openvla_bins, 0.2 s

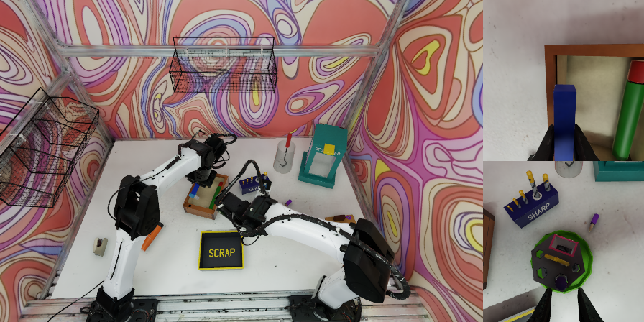R 65 171 806, 22 2 98, 94 25 -22, 27. L -167 82 949, -25 40 88, 91 40 7, 16. Camera 874, 0 -64 -77

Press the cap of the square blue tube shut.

128 128 128 128 128 128 79 128 129 130 128 128 128 0
